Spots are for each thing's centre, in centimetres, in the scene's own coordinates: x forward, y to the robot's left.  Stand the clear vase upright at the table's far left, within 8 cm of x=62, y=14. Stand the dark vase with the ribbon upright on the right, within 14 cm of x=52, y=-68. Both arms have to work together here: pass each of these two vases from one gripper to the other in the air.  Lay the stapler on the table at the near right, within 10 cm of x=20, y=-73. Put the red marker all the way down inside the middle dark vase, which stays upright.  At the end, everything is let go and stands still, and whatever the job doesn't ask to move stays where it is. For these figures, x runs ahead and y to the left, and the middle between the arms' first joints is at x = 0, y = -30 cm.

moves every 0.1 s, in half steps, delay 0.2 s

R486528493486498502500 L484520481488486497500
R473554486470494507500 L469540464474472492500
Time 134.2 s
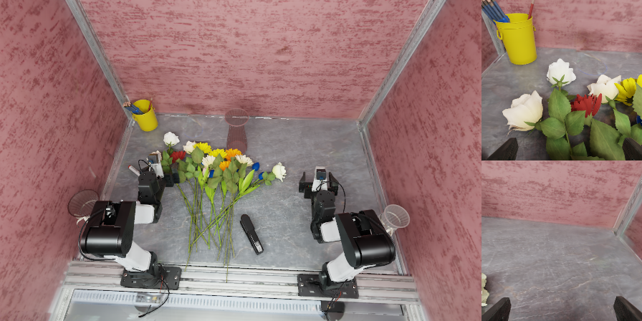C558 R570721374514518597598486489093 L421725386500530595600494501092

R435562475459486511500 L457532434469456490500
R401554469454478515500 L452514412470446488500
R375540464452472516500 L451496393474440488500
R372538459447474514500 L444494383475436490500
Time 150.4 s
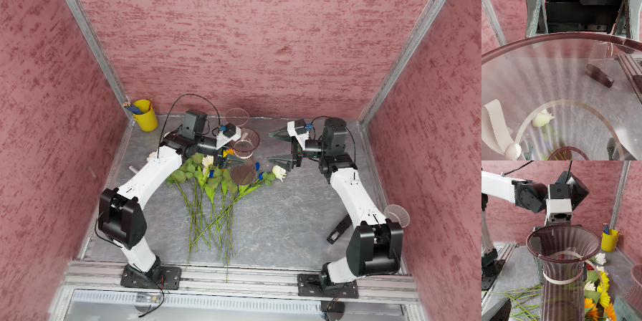C558 R520666365401510511512503599092 L500679368595532498498498400066

R498502496
R499504498
R500506500
R500504500
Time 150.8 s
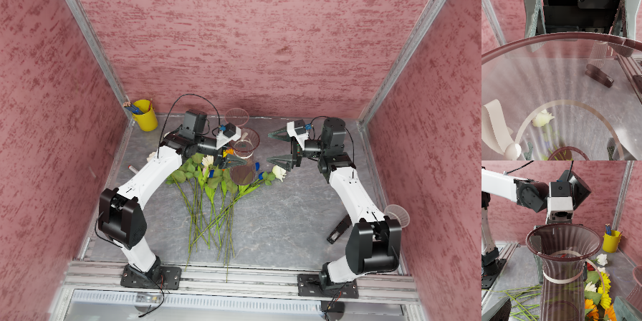C558 R519666365401509510510502599092 L500679368595532498498498400066

hold
hold
hold
hold
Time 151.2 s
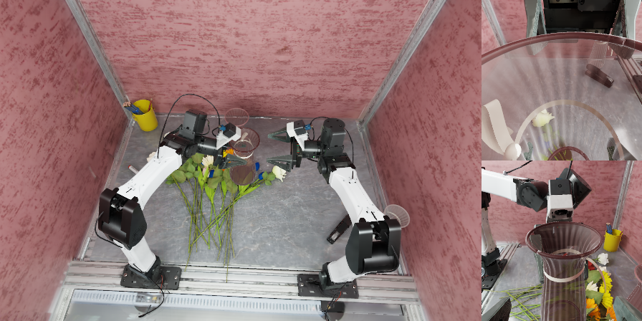C558 R519667365401510510510503599092 L500679368595532498498498400066

R486500507502504499500
R472498516502508499500
R447502519502508499500
R433506523500508500500
R425510524500506500500
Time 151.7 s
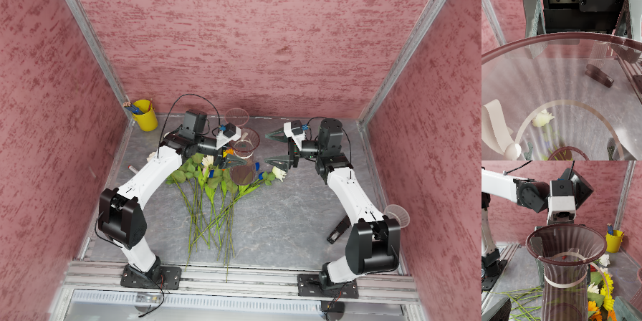C558 R513667364401510509509503600092 L500679368595532498498498400066

R425508524500506500500
R440500524502506499500
R456490523504506500500
R477480522507508501500
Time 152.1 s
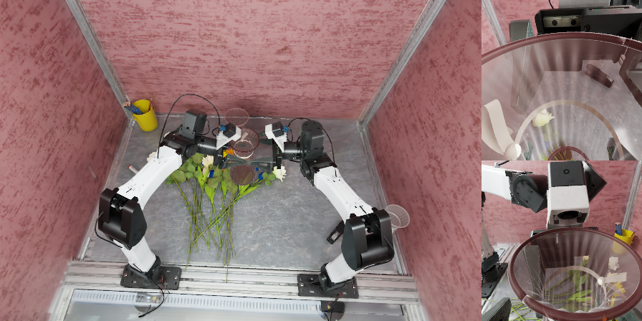C558 R502671364401511506507506600092 L500679368595532498498498400066

R492480520507508501500
R500482518507506501500
R501482515505506502500
R501482515505504502500
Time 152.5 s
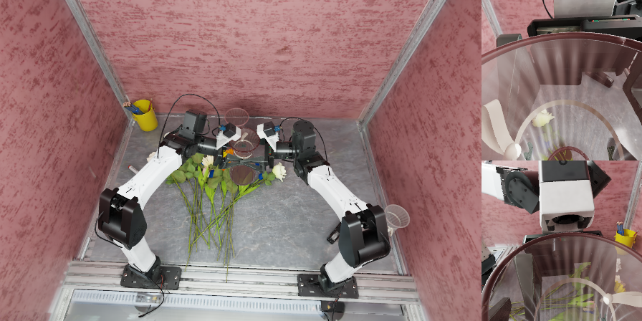C558 R499671365401511507508506599092 L500679368595532498498498400066

R501484515505504502500
R500486513505504502500
R502492508
R500498504
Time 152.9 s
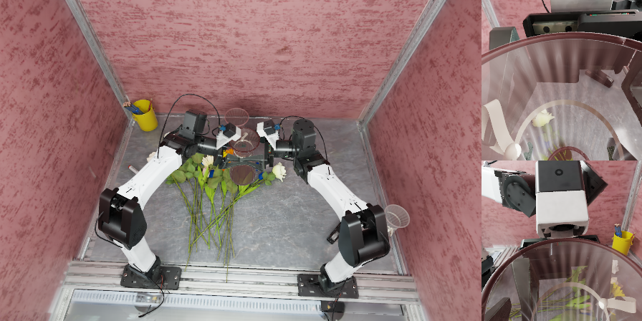C558 R499669366401510509509504599092 L500679368595532498498498400066

hold
hold
hold
hold
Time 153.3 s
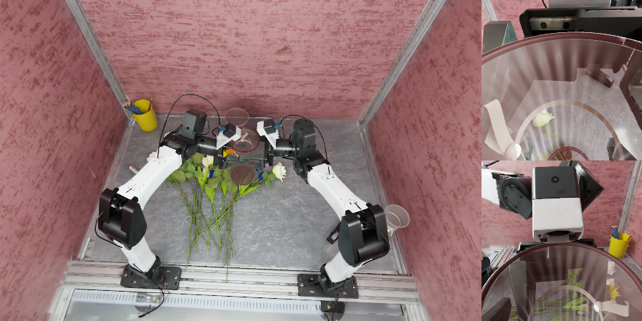C558 R499669367401510510510503599092 L500679368595532498498498400066

hold
R502500499500500500460
R502500499500500500460
R501500497500498500460
R498500496500498500460
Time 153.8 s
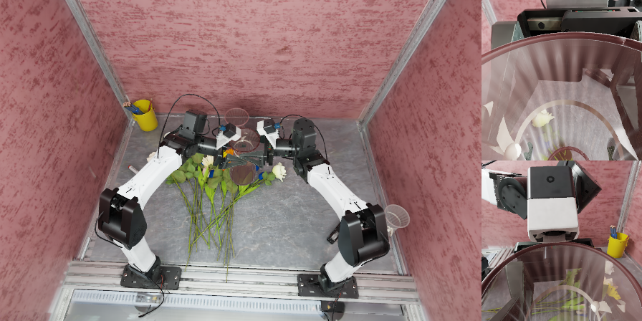C558 R499669367401510511511503599076 L500679368595532498498498400066

R499500498500498500460
hold
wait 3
L500500500500500500526
L500500500500500500526
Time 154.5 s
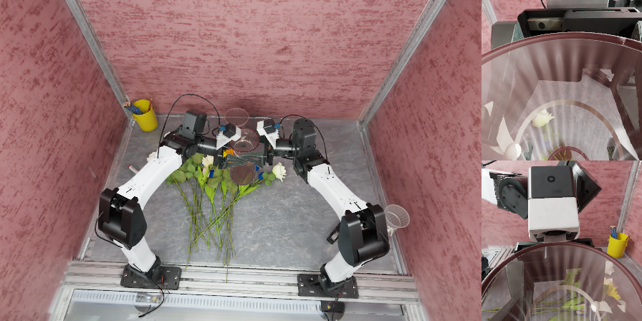C558 R499669367401510510511503599076 L500678368595532498498498400067

L500500500498500501523
R501482493507498501490 L501510502
R503480492508500503490 L501510502
R503480492508500503490 L501510502
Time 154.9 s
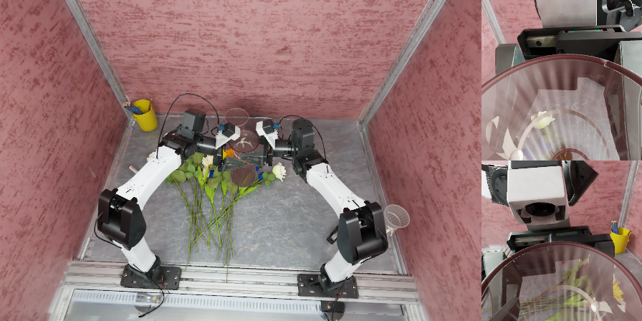C558 R499672368401512510511506599076 L499677367595531498498499400091

R501480493505500502490 L501508502
R501480493505500502490 L501510497
R501482493505500502490 L499512494496502502500
R502482495505500502490 L482516486495506504500
R502482495505500502490 L465518477494510505500
R517482503505506502490 L422512480489506505500
